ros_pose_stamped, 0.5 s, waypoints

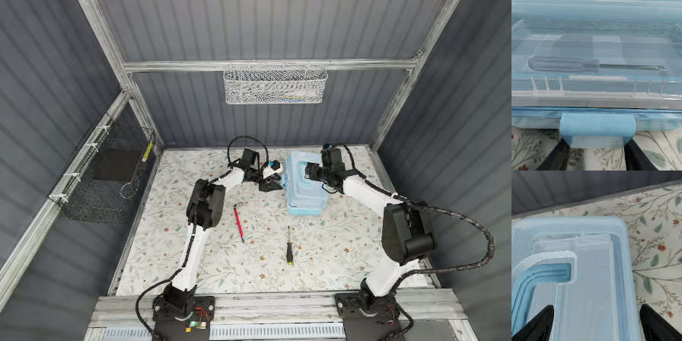R 475 -201 140, 72 8 -69, -6 -98 -18, 76. L 471 -49 64, -5 -90 -43, -100 4 3, 47. Camera -122 54 884, 63 0 -77, -2 -100 -2
right_pose: {position: {x: 0.4753, y: -0.2011, z: 0.1402}, orientation: {x: -0.916, y: 0.065, z: -0.389, w: 0.072}}
right_gripper: {position: 0.0765}
left_pose: {position: {x: 0.4709, y: -0.0489, z: 0.0636}, orientation: {x: 0.592, y: -0.602, z: 0.362, w: 0.395}}
left_gripper: {position: 0.0465}

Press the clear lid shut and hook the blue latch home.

right_pose: {position: {x: 0.4734, y: -0.1870, z: 0.1234}, orientation: {x: -0.920, y: 0.024, z: -0.390, w: -0.002}}
right_gripper: {position: 0.0713}
left_pose: {position: {x: 0.4731, y: -0.0480, z: 0.0626}, orientation: {x: 0.596, y: -0.599, z: 0.362, w: 0.393}}
left_gripper: {position: 0.0411}
